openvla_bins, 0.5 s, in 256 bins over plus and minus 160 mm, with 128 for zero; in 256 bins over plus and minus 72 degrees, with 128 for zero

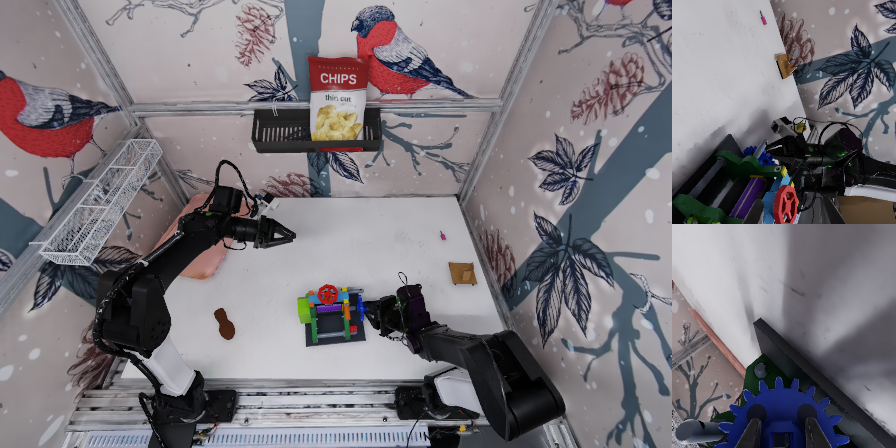R 93 251 875, -63 -4 78, 7 99 10, 21. L -128 37 803, 93 18 32, 36 -31 -88, 31. Camera 881, -1 -64 -77

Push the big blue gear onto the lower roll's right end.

123 128 128 128 128 128 0 128 128 128 128 128 128 80
